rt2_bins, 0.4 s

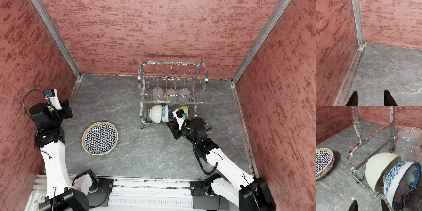R 293 -82 193, 62 71 -35, 70 -69 -18, 25. L 328 435 295, 90 19 -39, 21 -98 0, 30. Camera -81 -11 991, 51 -1 -86, 3 -100 3

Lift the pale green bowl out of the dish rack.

0 126 127 117 124 135 128 185 128 128 128 128 128 128 173
